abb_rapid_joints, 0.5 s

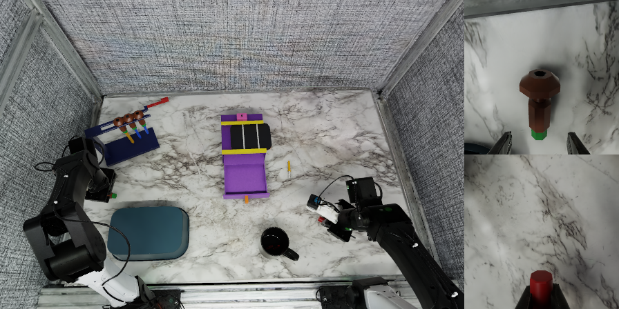R joints 6 69 41 -50 -16 -53, 211 -238 66, 17 28 -94, 86 -50 0, 15. L joints 22 109 77 -54 -6 -61, 329 457 44, 1 13 -99, 99 -12 0, 47. Camera 32 49 914, 44 -1 -90, -2 -100 0
T_ROB_R: MoveAbsJ [6.4,68.8,41.1,-50.4,-15.6,-52.5], vmax, fine, tool0;
T_ROB_R: g_MoveTo 15.3;
T_ROB_L: MoveAbsJ [21.9,109.3,77.3,-53.9,-6.0,-61.0], vmax, fine, tool0;
T_ROB_L: g_MoveTo 47.1;

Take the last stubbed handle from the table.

T_ROB_R: g_MoveTo 0.0;
T_ROB_L: MoveAbsJ [22.2,110.4,75.8,-51.3,-6.3,-60.7], vmax, fine, tool0;
T_ROB_L: g_MoveTo 48.1;
